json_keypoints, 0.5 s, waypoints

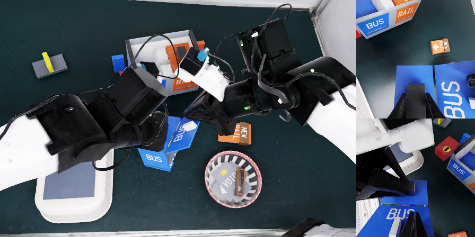R 251 -79 216, 12 69 -72, 89 -39 -23, 0. L 240 -16 177, 38 -45 -81, -33 -88 34, 22. Camera 1 2 714, 43 -10 -90, -5 -99 9
{"right": {"points": [237.1, -161.5, 301.9, 242.2, -75.1, 218.2, 260.0, -82.9, 213.6]}, "left": {"points": [194.2, 38.1, 273.5, 233.1, -34.4, 183.6, 246.9, 2.7, 169.5]}}

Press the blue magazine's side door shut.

{"right": {"points": [207.3, -190.3, 242.1, 217.3, -101.8, 161.1, 235.0, -110.0, 156.7]}, "left": {"points": [194.3, 38.1, 273.5, 236.8, -24.8, 180.0, 243.3, -7.2, 173.3]}}
